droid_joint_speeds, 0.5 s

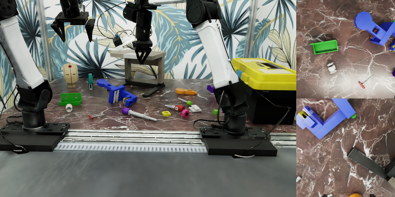R joints 45 117 116 -75 6 -61, 327 -2 187, 22 11 -97, 94 24 24, 40. L joints -26 72 88 -85 -9 -24, 234 225 280, 37 0 -93, 0 -100 0, 95. Camera -658 -73 354, 95 4 -32, 4 -100 0

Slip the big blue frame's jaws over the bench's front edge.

[0.07, 0.27, 0.17, 0.07, -0.06, -0.59, 0.58, 0.00, 0.00, 0.00, 0.00, 0.00, 0.00, 0.00]
